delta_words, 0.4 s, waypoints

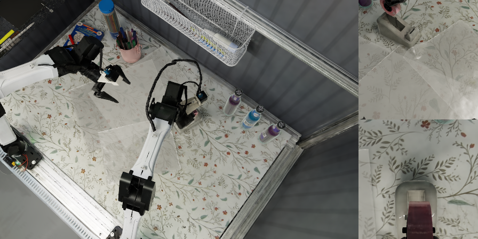R 39 1002 330, 45 86 24, 50 -2 -87, 16. L -218 936 398, 73 57 -37, -46 1 -89, 80. Camera 1120, 0 96 29, 100 0 0

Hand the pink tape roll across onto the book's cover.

R up 1 close 16 L right 7 down 14 near 20 tipnear 2 cw 1 tipleft 2 close 1
